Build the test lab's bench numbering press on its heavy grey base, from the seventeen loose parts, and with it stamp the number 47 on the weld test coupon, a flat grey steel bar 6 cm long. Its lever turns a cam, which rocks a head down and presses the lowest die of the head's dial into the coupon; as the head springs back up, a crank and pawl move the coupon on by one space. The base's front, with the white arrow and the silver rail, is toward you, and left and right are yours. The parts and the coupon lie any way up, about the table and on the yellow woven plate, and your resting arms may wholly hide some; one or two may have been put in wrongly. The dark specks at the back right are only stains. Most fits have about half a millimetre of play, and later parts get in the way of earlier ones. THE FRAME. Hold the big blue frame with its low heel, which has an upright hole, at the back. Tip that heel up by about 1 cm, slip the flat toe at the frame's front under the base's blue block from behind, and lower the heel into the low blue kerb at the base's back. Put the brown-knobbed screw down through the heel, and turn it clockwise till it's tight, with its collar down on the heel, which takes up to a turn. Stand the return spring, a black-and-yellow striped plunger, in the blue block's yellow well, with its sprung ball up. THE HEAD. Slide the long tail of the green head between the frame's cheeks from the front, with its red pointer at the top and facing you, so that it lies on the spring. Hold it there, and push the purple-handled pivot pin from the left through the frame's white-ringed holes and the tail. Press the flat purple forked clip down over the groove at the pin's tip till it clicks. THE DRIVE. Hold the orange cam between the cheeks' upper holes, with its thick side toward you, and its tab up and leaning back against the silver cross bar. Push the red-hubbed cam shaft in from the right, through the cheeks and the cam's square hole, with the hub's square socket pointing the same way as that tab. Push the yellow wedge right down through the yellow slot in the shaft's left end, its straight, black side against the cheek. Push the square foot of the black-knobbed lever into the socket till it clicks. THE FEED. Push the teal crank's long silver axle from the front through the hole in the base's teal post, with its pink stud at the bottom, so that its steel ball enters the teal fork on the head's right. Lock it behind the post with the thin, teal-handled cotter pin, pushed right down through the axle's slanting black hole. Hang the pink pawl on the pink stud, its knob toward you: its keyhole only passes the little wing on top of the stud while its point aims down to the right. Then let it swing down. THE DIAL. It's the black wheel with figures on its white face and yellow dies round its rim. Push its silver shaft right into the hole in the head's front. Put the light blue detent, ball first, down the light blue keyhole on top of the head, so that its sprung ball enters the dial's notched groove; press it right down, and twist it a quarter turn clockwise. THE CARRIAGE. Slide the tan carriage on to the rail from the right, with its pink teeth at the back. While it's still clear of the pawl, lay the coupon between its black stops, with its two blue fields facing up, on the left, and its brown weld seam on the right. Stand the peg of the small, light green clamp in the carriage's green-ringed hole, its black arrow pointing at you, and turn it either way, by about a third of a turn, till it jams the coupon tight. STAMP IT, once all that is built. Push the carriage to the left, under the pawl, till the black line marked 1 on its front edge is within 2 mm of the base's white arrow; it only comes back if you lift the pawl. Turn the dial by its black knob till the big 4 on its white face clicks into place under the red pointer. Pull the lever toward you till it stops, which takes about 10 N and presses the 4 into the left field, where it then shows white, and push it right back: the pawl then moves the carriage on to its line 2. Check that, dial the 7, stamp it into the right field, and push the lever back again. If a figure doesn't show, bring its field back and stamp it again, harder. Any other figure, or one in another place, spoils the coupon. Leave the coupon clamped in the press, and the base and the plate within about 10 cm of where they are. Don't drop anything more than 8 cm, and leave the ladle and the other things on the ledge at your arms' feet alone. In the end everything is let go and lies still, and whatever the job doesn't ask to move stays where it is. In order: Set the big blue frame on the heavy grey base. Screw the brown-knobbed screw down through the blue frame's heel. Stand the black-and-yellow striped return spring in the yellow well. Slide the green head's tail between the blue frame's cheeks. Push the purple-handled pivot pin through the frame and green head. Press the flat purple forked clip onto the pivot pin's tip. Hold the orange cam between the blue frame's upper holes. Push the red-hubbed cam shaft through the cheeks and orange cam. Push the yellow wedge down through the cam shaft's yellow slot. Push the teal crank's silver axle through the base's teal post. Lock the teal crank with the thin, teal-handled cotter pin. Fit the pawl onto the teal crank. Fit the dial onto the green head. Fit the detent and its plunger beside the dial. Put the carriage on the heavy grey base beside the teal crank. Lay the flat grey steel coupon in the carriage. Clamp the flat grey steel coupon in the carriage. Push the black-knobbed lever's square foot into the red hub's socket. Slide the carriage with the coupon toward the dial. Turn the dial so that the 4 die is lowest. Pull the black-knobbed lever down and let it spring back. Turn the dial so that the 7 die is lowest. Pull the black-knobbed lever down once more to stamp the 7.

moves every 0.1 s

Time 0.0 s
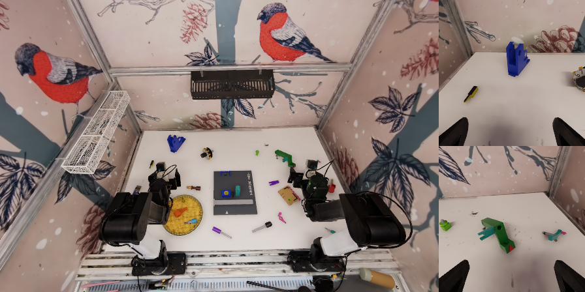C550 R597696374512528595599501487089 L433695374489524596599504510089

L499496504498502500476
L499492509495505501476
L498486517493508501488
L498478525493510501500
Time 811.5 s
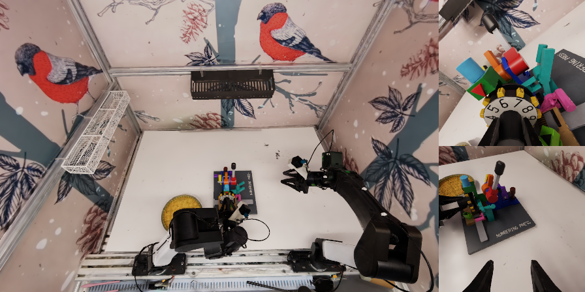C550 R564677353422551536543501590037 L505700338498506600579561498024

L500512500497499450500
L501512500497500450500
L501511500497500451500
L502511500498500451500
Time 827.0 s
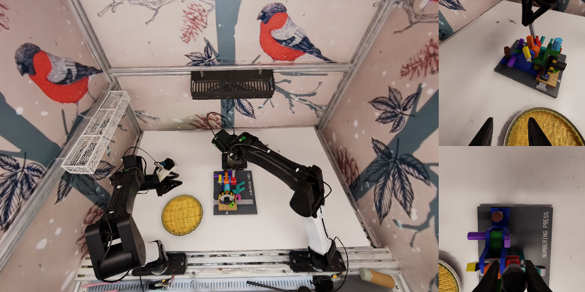C550 R514681369500594534600500501025 L456677351577552538546498411036

R501499499500500500493
R501499499500500500493
R501499499500500500493
R501499499500500500495
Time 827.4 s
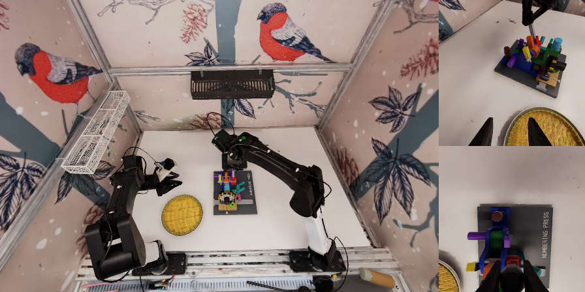C550 R514681369500594534600500501021 L456677351577552538546498411036

R501499499500500500495
R501499499500500500507
hold
hold
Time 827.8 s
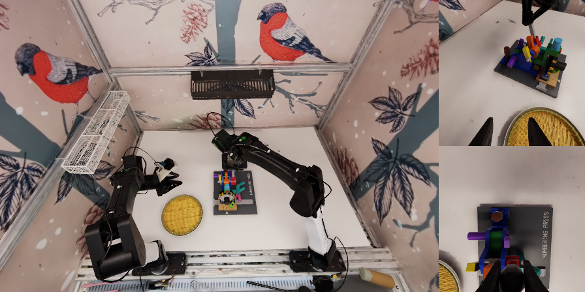C550 R514681369500594535600500501021 L456677351577552538546498411036

hold
R500500498
R500500497
R501499486496500500500
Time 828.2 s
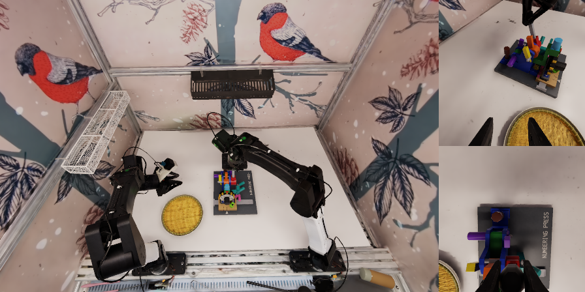C550 R514681369499594535600500501021 L456677351577552538546498411036

R502498476492499499500
R503498470489499498500
R502497465487499499500
R503497460485499498500
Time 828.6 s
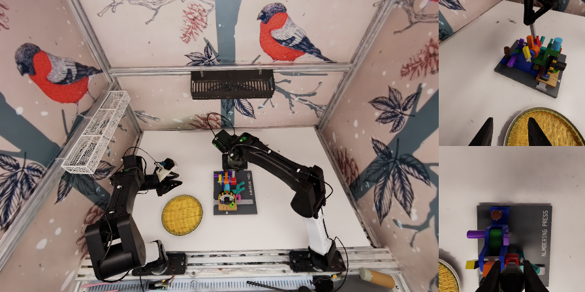C550 R514681367500594534600500500021 L456677351577552538546498411036

R503499455483498498500
R502501451481498498500
R503502448479498498500
R504505446478498498500
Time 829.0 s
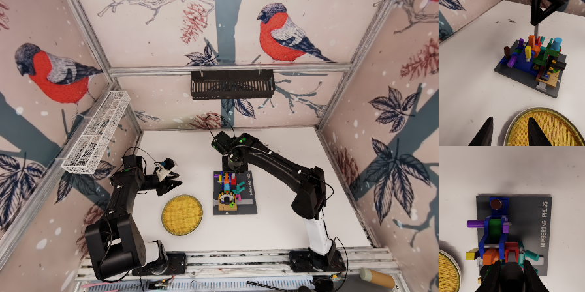C550 R514680363500595530600500500021 L456677351577552538546498411036

R504507445477498497500
R505510443476498497500
R505512440475498496500
R506515438474498496500
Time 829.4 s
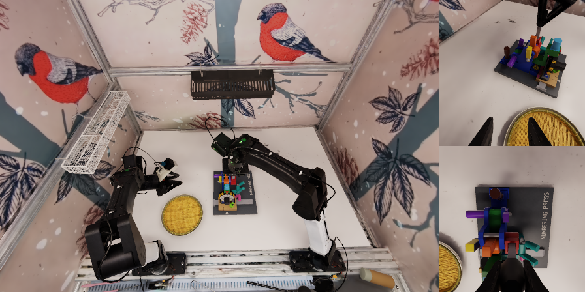C550 R514680358500597525600500500021 L456677351577552538546498411036

R506517437473498496500
R506519440473499495500
R506521443474499495500
R506520450476499495500
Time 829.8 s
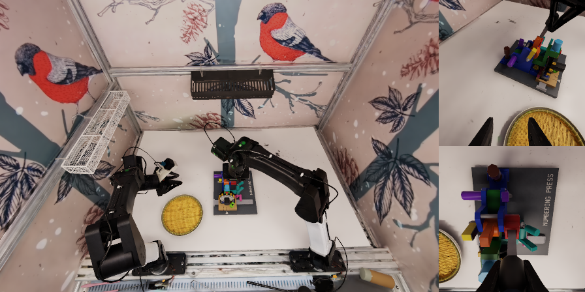C550 R514681351500599517600500501021 L456677351577552538546498411036

R506521453477499495500
R506521457479499494500
R506521461480499494500
R506519465482499494500
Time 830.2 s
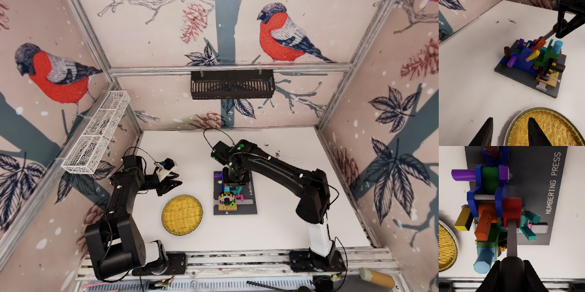C550 R514684346500600509600500501021 L456677351577552538546498411036

R506518469483500495500
R506519470484500495500
R506519471485500494500
R506518474486500494500
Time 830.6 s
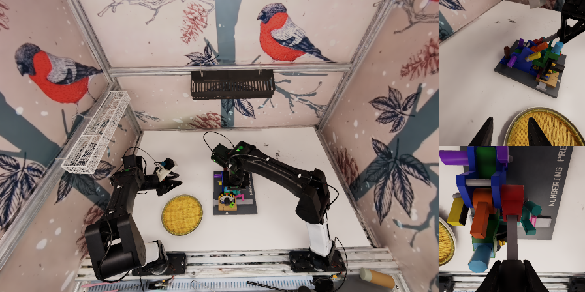C550 R515686342500600503600500501021 L456677351577552538546498411036

R506515478488500495500
R506513479489500495500
R506513480489500495500
R506512481490500495500
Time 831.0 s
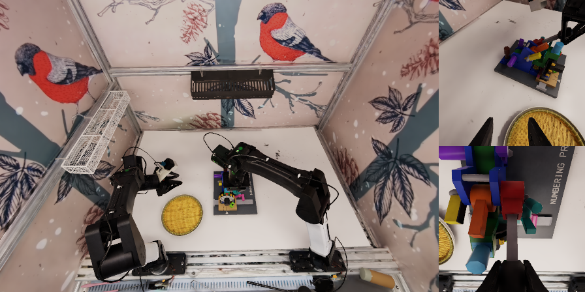C550 R515687342500600501600500502021 L456677351577552538546498411036

R506511481490500494500
R506511482490500495500
R506511482490500495500
R506511482490500494500
R506518479489500493490
R506524476488500492490
R506530473486500492490
R506535471485500491490
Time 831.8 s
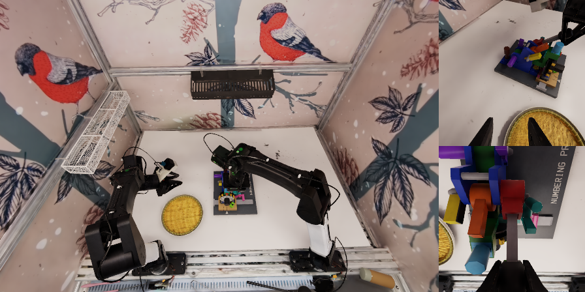C550 R515687341500600502600500501020 L456677351577552538546498411036

R506536471484499490490
R507538470484499489490
R507540470483499489490
R507541469482499489490
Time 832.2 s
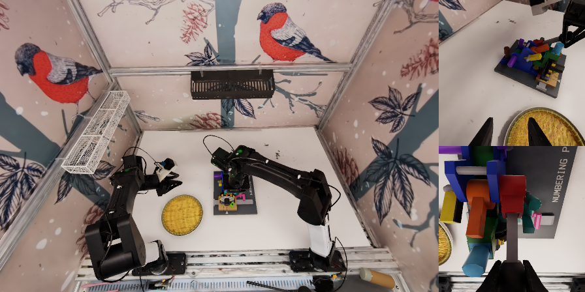C550 R514689340500600502600500501020 L456677351577552538546498411036

R507541470482499489490
R507543469482499488490
R507546467481499488490
R507547467481499488490
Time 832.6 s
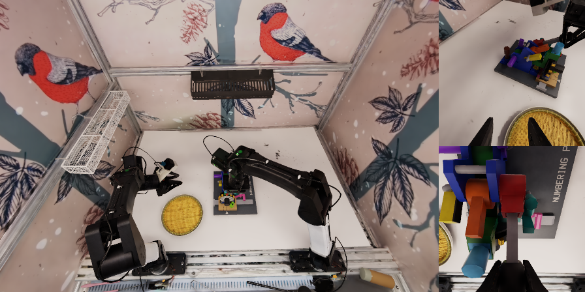C550 R514689340500600502600500501020 L456677351577552538546498411036

R507546468481499488490
R506545469481499488490
R506545468481499488490
R507545468481498488490
R507545468481498488490
R507544469481498488490
R506544469481499488490
R506544468481499488490
R507545468481498488490
R510549466480498486490
R512551465479498485490
R512552465479499484490
R514554464479499484490
R515555463478499483490
R517557462477499482490
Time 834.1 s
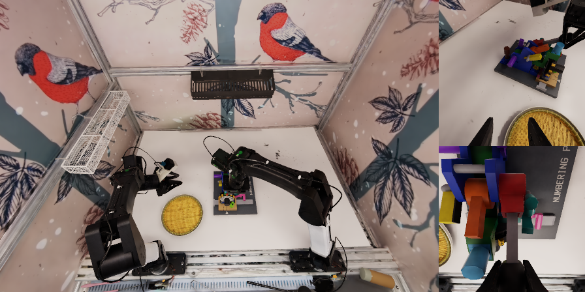C550 R515689340500600503600500500020 L456677351577552538546498411036

R518559461477499481490
R518559461477499481490
R518558461477499481490
R518556461477499481490
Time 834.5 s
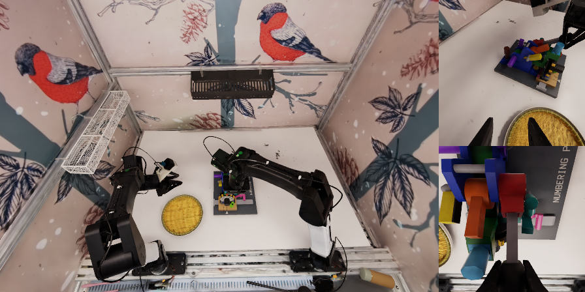C550 R515689340500600503600500501020 L456677351577552538546498411036

R518556461477499481490
R518555461477499481490
R518555461477499482490
R518555461477499482490
R518555461476499482490
R513540471482499487507
R508525481488500492500
R503513491493500496500
R499501500499501500500
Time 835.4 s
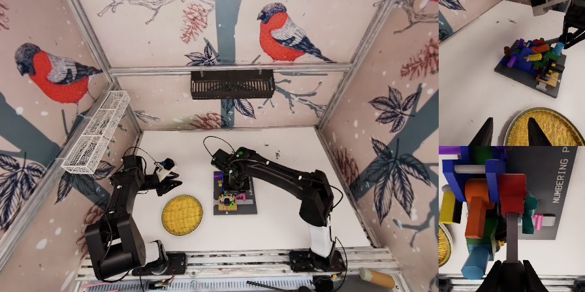C550 R514689340500600504600500501021 L456677351577552538546498411036

R498497507502501500500
R497493514505501501500
R497490517506501501500
R497488519507501501500
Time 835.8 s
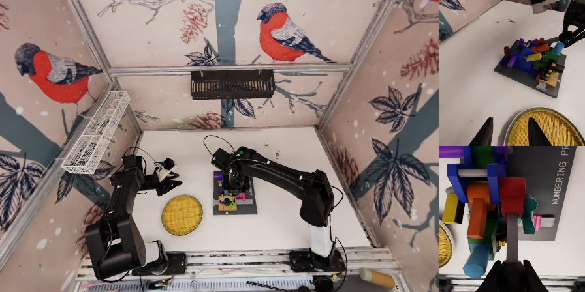C550 R514689341499600505600501501021 L456677351577552538546498411036

R497486523509501500500
R497485527511501500500
R498485531512501500500
R498485534513501500500
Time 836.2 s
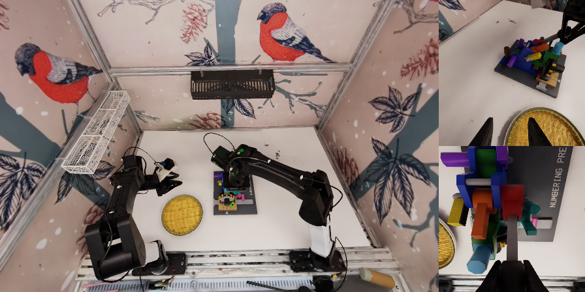C550 R514686343499600507600501501021 L456677351577552538546498411036

R497485538514501500500
R497485542516502500500
R497487544517502500500
R497489545518502500500
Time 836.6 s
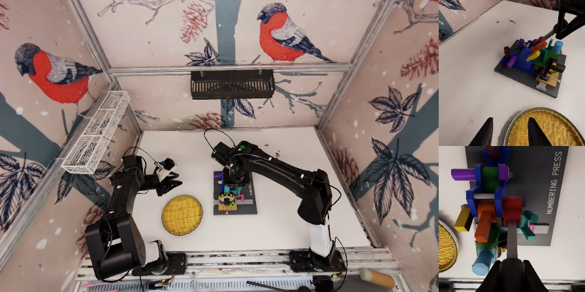C550 R514684346499599510600501501021 L456677351576552538546498411036

R497492547518502500500
R497493549519503500500
R497495552519503500500
R497497554520503500500
